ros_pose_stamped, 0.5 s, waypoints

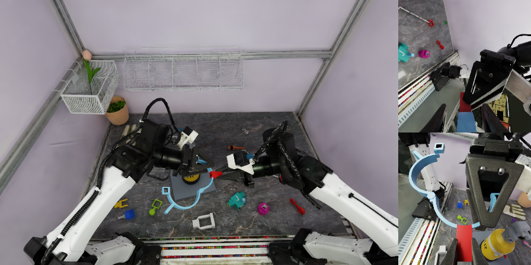R 163 -3 349, -2 95 -31, 98 8 18, 18. L 184 37 357, -4 -92 -38, -15 -37 92, 41. Camera -110 67 878, 63 -2 -77, -2 -100 0
right_pose: {position: {x: 0.1627, y: -0.0034, z: 0.3486}, orientation: {x: -0.508, y: -0.630, z: -0.448, w: 0.380}}
right_gripper: {position: 0.0179}
left_pose: {position: {x: 0.1841, y: 0.0372, z: 0.3571}, orientation: {x: 0.828, y: -0.071, z: 0.026, w: 0.556}}
left_gripper: {position: 0.0410}

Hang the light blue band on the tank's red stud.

right_pose: {position: {x: 0.1627, y: -0.0034, z: 0.3486}, orientation: {x: -0.507, y: -0.630, z: -0.449, w: 0.380}}
right_gripper: {position: 0.0002}
left_pose: {position: {x: 0.1873, y: 0.0415, z: 0.3603}, orientation: {x: 0.827, y: -0.071, z: 0.024, w: 0.556}}
left_gripper: {position: 0.0401}
